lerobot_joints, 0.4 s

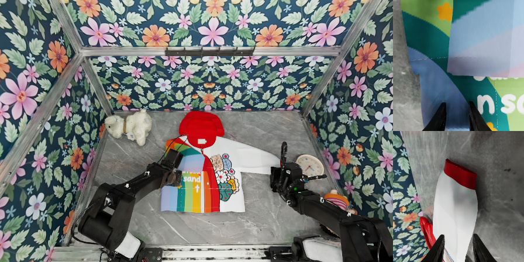R joints 8 72 21 10 4 95, 322 -273 56, 75 2 -66, -66 -1 -75, 37. L joints -26 90 48 -28 -7 -19, 304 183 33, 36 -3 -93, -10 -100 -1, 27. Camera -94 77 902, 61 -1 -79, -1 -100 0
{"right_j1.pos": 8.4, "right_j2.pos": 72.1, "right_j3.pos": 21.4, "right_j4.pos": 9.9, "right_j5.pos": 4.2, "right_j6.pos": 94.7, "right_grip.pos": 39, "left_j1.pos": -25.8, "left_j2.pos": 90.1, "left_j3.pos": 48.4, "left_j4.pos": -27.9, "left_j5.pos": -7.0, "left_j6.pos": -18.7, "left_grip.pos": 29}

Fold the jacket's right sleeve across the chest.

{"right_j1.pos": 8.6, "right_j2.pos": 73.0, "right_j3.pos": 20.4, "right_j4.pos": 11.8, "right_j5.pos": 5.6, "right_j6.pos": 95.5, "right_grip.pos": 40, "left_j1.pos": -25.8, "left_j2.pos": 90.1, "left_j3.pos": 48.4, "left_j4.pos": -28.0, "left_j5.pos": -7.0, "left_j6.pos": -18.7, "left_grip.pos": 0}
